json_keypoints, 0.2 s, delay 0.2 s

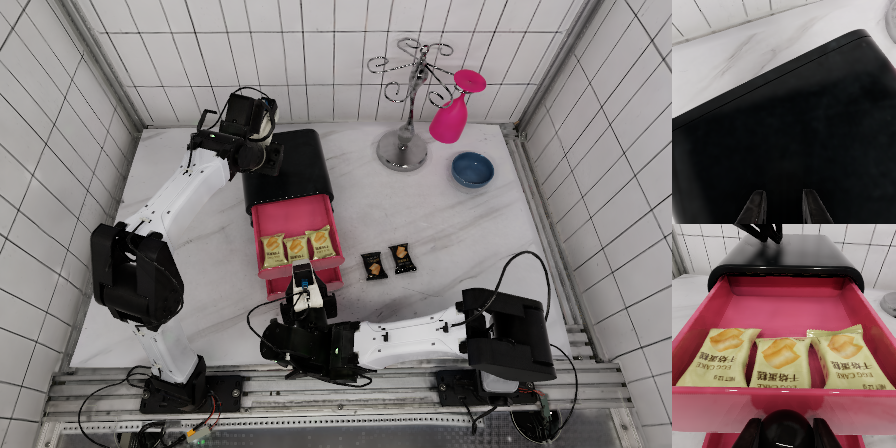R 197 72 157, 95 17 -25, 17 -98 0, 30. L 469 149 201, 60 -19 -78, -31 -95 0, 23. Camera -109 22 884, 50 -2 -86, -3 -100 1
{"right": {"points": [82.3, 51.8, 188.0, 192.2, 96.7, 157.4, 201.0, 47.2, 157.4]}, "left": {"points": [397.3, 171.9, 293.8, 462.5, 128.3, 200.5, 475.7, 168.9, 200.5]}}

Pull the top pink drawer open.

{"right": {"points": [78.8, 48.0, 189.3, 188.4, 90.6, 156.3, 196.5, 46.1, 156.9]}, "left": {"points": [397.8, 170.0, 276.0, 457.2, 129.0, 177.9, 470.2, 168.6, 178.1]}}
